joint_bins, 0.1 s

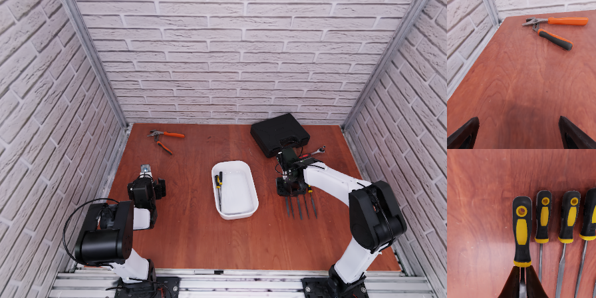R joints 21 101 67 -45 6 21, 334 -192 48, 20 -3 -98, -1 -100 3, 6. L joints 6 91 21 41 -13 6, 371 373 55, 83 30 -47, 24 -95 -19, 85. Camera -118 66 886, 63 0 -78, 0 -100 1

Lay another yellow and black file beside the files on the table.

128 129 125 132 128 128 0 128 128 128 128 128 128 255
